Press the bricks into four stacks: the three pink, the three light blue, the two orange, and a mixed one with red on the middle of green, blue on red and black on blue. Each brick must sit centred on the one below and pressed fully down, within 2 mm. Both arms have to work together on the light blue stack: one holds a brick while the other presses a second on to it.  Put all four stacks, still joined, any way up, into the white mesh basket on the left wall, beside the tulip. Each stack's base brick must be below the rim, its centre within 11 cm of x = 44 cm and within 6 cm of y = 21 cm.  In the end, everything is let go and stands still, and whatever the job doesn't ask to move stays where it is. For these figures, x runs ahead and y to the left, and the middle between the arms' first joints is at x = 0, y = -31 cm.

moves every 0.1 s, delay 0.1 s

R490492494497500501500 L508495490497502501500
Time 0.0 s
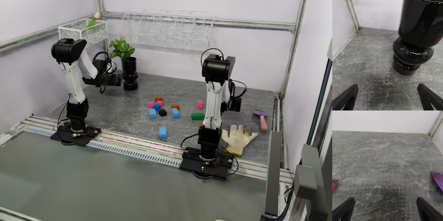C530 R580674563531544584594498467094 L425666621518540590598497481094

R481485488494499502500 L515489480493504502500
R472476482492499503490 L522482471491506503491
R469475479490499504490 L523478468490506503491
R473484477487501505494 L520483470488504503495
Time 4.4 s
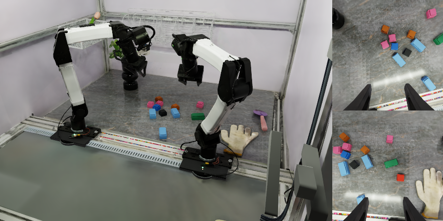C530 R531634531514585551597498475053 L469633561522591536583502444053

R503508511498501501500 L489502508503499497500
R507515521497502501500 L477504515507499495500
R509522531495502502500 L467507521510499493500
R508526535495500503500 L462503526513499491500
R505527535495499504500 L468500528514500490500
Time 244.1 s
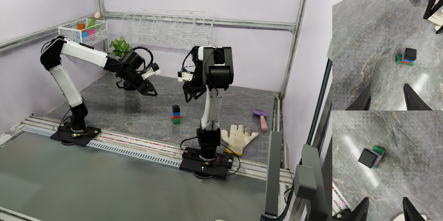C530 R532658540479596519577504563052 L489654554567568528538500407050

R515493506505516498500 L536496491503507494500
R516492507506517499500 L535496490502508494500
R517493506506519499500 L539494489502509493500
R518493506506520498500 L543495487502510493500
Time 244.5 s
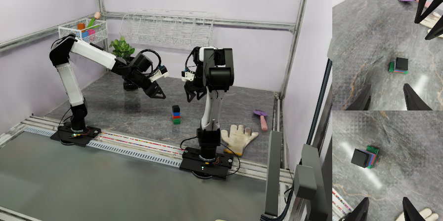C530 R534658540483596522586504551052 L499655551571566524531501405050

R519492506506522498500 L540504486502510494500
R520492507506522498500 L533508488501509494500
R520493506506521498500 L528508491501507494500
R519494505506521498500 L521508494501505495500
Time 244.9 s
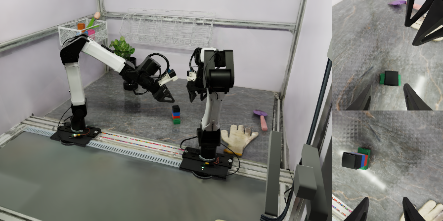C530 R538658540487596525594503535052 L509660547574565518523501403050

R518494506506520498500 L515506496501504495500
R517494506507519498500 L511505497501503495500
R517493507507517498500 L508507497501503496500
R516495507507516497500 L504508497501503498500
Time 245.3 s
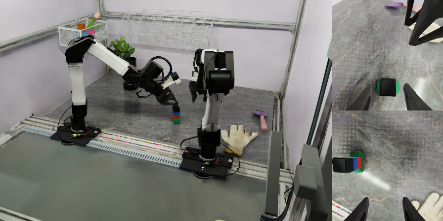C530 R540659539491596527598504519052 L513662546577562517521500402050

R516496507507515497500 L501509497
R515498507506515497500 L500508497
R515498507506515497500 L499508497
R514496508507512497500 L499508497
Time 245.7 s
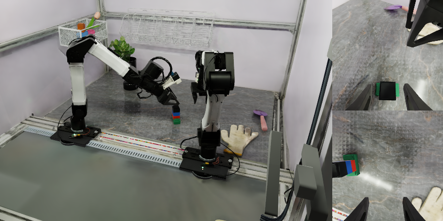C530 R542661539495596528600503508052 L514662546578560517521501402050

R513494508507509497500 L499509497
R511492508507506497500 L499508497
R510491508507505497500 L499505498
R509491507506504497500 L500502499
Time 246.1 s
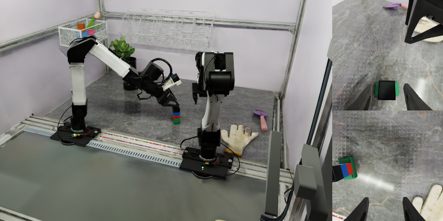C530 R543662539497596528600502502052 L514664546578561516519501402050

R509491507506503497500
R507492506505503498500
R505495505504502499500
R503497503
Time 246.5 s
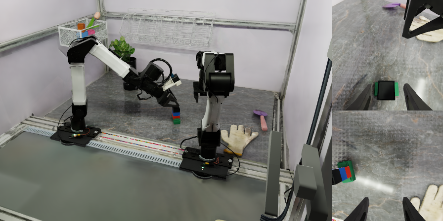C530 R545660540500595532600501499052 L514664546578561515519501402050

hold
hold
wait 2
L501508502
L503516503
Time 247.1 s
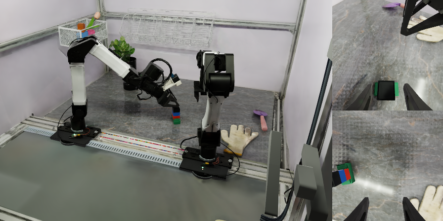C530 R546659541500594534600500498052 L514664546578561515519501402050

L503522504
L503522504
L503510503
L504500503500500497500
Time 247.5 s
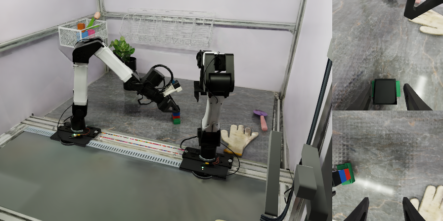C530 R546659541501594534600500498052 L514673545576563514518501402050

L504493503500500496500
L503493503500500497500
L502495503
L501497503
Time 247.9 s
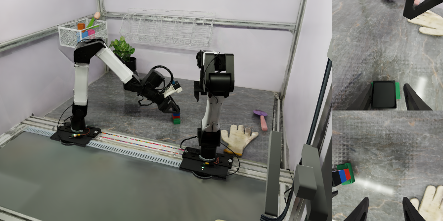C530 R546659541501594534600500498052 L515672545577562514517500402050

L501497503
L500497503
L500498503
L500498502
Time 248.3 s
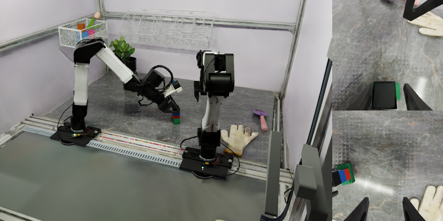C530 R546659541501594534600500498052 L515672545578561514517500402050

L500498501501500499464
L500498500501500499464
L500498500500500500480
L499499500500500500484
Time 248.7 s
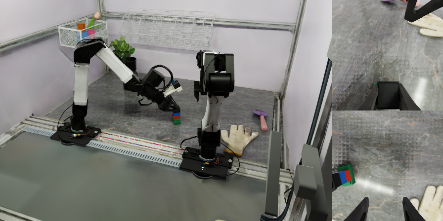C530 R546659541501594534600500498052 L515672546578561514517500402031

L500499499500500500485
L500499500500500500484
L500485500
L500471500
L496451502500498500490
L494432505500497498490
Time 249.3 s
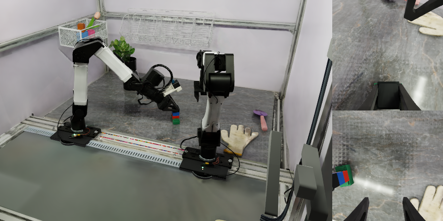C530 R546659541501594534600500498052 L514669546577562514517500402031

L479430514501492497490
L464438522500488499490
L450454528499483501490
L445461531499481502490
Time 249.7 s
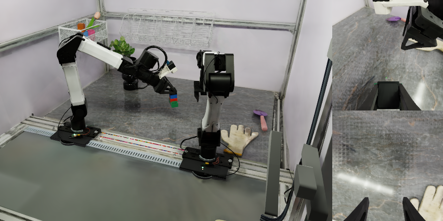C530 R546659541501594534600500498052 L509647549580556519523501403031

L443463532499480502490
L442465532499480502490
L442465532499480502490
L443462531500480501490
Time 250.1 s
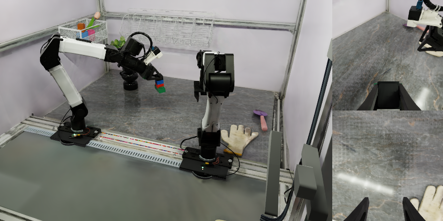C530 R546659541501594534600500498052 L492634559576555534540501408031

L443458531500480500490
L443457530500480499490
L442458530500480500490
L442460528500481500490
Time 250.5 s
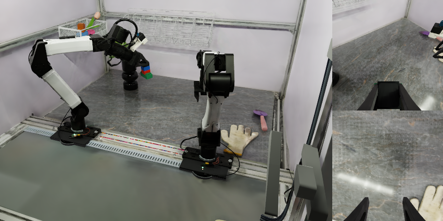C530 R546659541501594534600500498052 L475620570570552549557501418031

L442461527500482501490
L442461526500482500490
L444461524500484500490
L446461522500485500490
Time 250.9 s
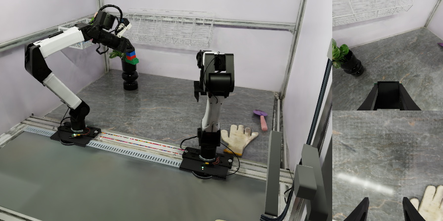C530 R546659541501594534600500498052 L456606581557549565575501434031

L447461521500486500490
L450462521500487501490
L451465522499488501490
L453467522499488501490
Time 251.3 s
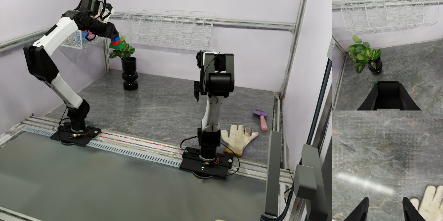C530 R546659541501594534600500498052 L435589592541546579588501453031

L453466522499489500490
L455465522500489500490
L456465521500490500490
L459468520499490500490
